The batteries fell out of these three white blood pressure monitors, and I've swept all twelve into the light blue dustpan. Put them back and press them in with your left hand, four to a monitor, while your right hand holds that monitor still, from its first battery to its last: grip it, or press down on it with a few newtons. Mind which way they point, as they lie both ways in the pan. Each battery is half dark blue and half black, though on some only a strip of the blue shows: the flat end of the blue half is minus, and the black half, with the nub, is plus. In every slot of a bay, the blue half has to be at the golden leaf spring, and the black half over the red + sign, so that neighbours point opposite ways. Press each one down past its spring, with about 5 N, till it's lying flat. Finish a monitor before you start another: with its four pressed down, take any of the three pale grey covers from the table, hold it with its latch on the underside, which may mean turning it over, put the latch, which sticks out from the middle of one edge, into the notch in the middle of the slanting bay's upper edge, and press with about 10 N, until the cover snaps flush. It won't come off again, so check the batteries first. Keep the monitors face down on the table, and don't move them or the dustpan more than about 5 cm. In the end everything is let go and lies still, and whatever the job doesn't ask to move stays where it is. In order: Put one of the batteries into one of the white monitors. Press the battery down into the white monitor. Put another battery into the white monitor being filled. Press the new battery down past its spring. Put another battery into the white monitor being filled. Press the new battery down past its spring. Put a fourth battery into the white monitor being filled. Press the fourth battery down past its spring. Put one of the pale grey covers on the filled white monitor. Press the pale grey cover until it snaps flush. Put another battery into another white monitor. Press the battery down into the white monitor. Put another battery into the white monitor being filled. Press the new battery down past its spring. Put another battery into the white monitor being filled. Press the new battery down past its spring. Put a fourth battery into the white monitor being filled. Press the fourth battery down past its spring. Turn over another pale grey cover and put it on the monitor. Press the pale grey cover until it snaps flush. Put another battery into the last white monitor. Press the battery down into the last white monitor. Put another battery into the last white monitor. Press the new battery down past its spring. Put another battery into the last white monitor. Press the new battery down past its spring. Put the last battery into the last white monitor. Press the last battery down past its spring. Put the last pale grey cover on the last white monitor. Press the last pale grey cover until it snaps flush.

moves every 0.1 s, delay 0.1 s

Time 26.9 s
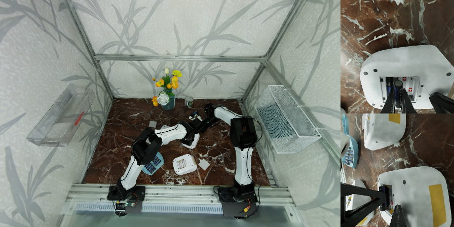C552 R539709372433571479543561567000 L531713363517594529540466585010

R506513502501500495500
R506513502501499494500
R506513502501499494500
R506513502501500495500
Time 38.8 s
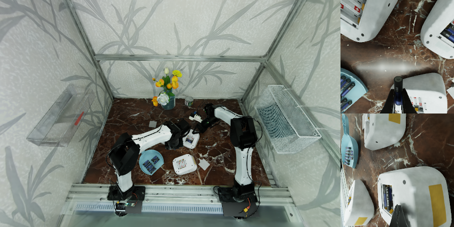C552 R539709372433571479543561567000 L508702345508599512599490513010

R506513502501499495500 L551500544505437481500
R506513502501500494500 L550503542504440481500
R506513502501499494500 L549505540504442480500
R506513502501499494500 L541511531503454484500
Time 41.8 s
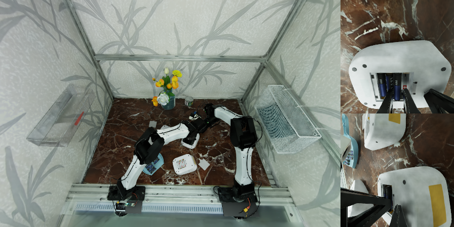C552 R539709372433571479543561567000 L534712364517594530541465584015

R506513502501499495500
R506513502501499494500
R506513502501499494500
R506513502501500495500 L500500500500500500493
R506513502501500495500 L500500500500500500493
R506513502501499495500
R506513502501499494500
R506513502501500495500
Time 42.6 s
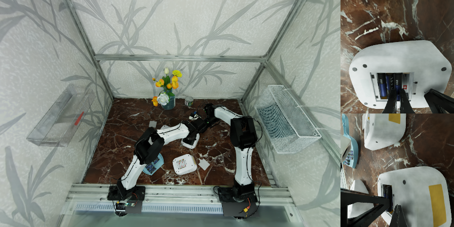C552 R539709372433571479543561567000 L534712364516594530541466584007

R506513502501499495500
R506513502501499494500 L500502501
R506513502501500495500 L499505501499500501500
R506513502501500495500 L499509501499500502500
R506513502501499495500 L498513501498500503500
R506513502501499494500 L499513501498500502500
R506513502501499495500 L498512501
R506513502501500495500 L499512501
R506513502501500495500 L499511501
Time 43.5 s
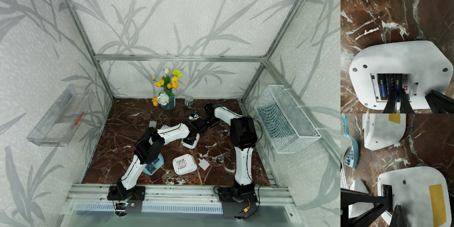C552 R539709372433571479543561567000 L534713364516594530541466585007

R506513502501499494500 L499511501
R506513502501499495500 L499511501
R506513502501500495500 L499511500
R506513502501500495500 L500510500
R506513502501499495500 L500510499
R506513502501499495500 L500510499
R506513502501499494500 L499509499
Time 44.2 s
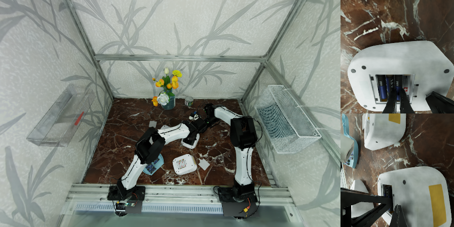C552 R539709372433571479543561567000 L535714365515594530542466585007

R506513502501499495500 L499507499
R506513502501500495500 L499506499
R506513502501499494500 L499507499
R506513502501499494500 L499507498
R506513502501500495500 L499507499
R506513502501500495500 L498507499
R506513502501499494500 L499506499
R506513502501499494500 L499507499
R506513502501500495500 L499507499
R506513502501500495500 L499506499
R506513502501499494500 L497495495
R506513502501499495500 L495483491
R506513502501499495500 L486468483499505503508
R506513502501499495500 L476454476499510505508
R506513502501499494500 L456454468498525511505
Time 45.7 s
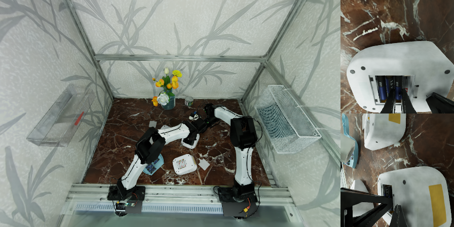C552 R539709372433571479543561567000 L534713364514595529543467584012

R506513502501499495500 L443458463499538514500
R506513502501499495500 L436466462499548515500
R506513502501500495500 L434474465498553516500
R506513502501499494500 L434479468498556515500
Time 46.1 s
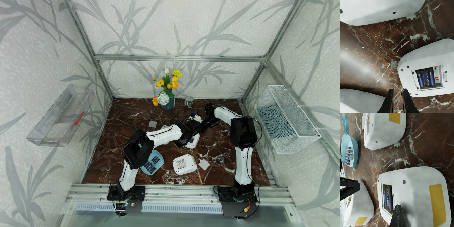C552 R539709372433571479543561567000 L517707353507597522572480566014

R506513502501499494500 L435482467497558513500
R506513502501500495500 L435483465496560511500
R506513502501500495500 L436484466495561509500
R506513502501499494500 L437487466494561507500
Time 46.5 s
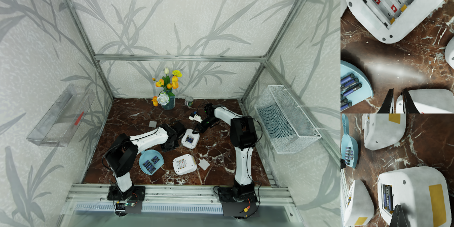C552 R539709372433571479543561567000 L496707343501599513598496521014

R506513502501499495500 L437490465493562505500
R506513502501500495500 L438494464492562503500
R506513502501500495500 L439496463492562502500
R506513502501500495500 L450506469494553500500
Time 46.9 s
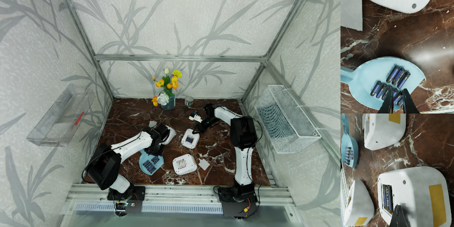C552 R539709372433571479543561567000 L475707334498600504594503467014

R506513502501499494500 L461516476495545499500
R506513502501499494500 L478520486497531498500
R506513502501500495500 L491519496500520496500
R506513502501500495500 L501510504504512494500
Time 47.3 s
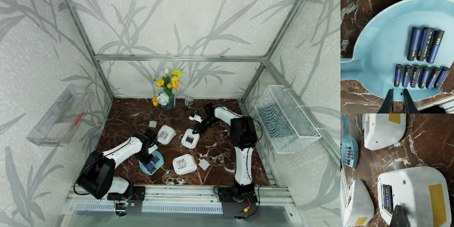C552 R539709372433571479543561567000 L460714326494600495576501434014

R506513502501499494500 L503507505504507494500
R506513502501499495500 L504500504504504495500
R506513502501499495500 L504497503503502495500
R506513502501499495500 L504495501502501496500
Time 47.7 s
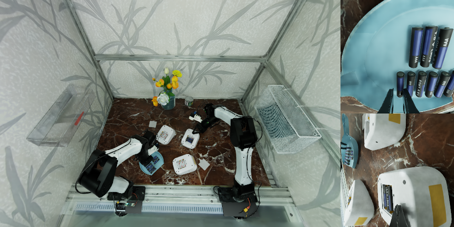C552 R539709372433571479543561567000 L460718327495600497571501429014

R506513502501499495500 L503495500502501496500
R506513502501499494500 L502495499501501496500
R506513502501500494500 L502494499501501496500
R506513502501500495500 L502494499501500497500
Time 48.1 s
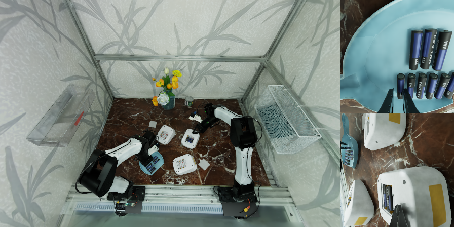C552 R539709372433571479543561567000 L460718327496600498570501429014

R507513502501500495500 L502495499
R506513502501499495500 L501497498
R506513502501499495500 L500499498
R506513502501499495500
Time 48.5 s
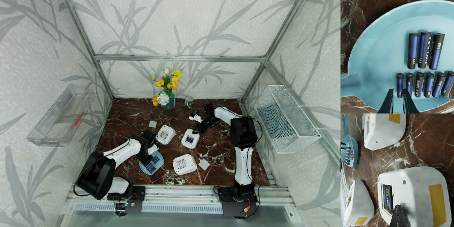C552 R539709372433571479543561567000 L461717328499600499570500429014

R506513502501499495500
R506513502501500495500
R506513502501499495500
R506513502501499494500 L500505500
R506513502501500494500 L500510500500501500500
R506513502501499495500 L500512501
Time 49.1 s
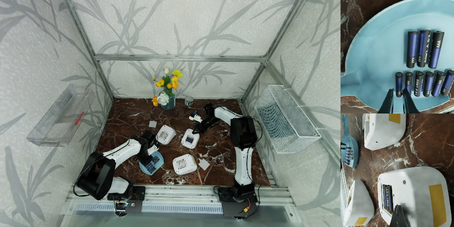C552 R539709372433571479543561567000 L461717327499600499570500429014

R506513502501500495500 L501513503
R506513502501499495500 L502509505
R506513502501500494500 L502506505
R506513502501499494500 L502504504
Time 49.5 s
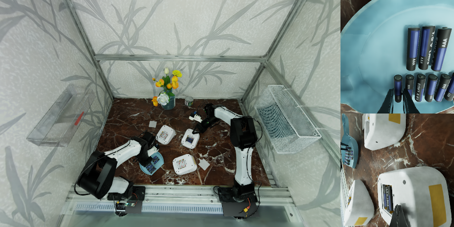C552 R539709372433571479543561567000 L460720326499600498570500428014

R506513502501499495500 L502504503
R506513502501500495500 L501504502
R506513502501500495500 L501503502
R506513502501499495500 L501501501
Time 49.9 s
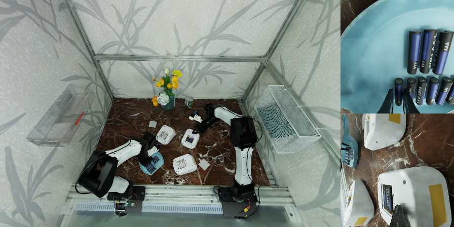C552 R539709372433571479543561567000 L461720327499600498570500428014

R506513502501499495500
R506513502501500495500
R506513502501499494500
R506513502501500494500
R506513502501500495500
R506513502501499495500
R506513502501499494500 L500500500500500500486
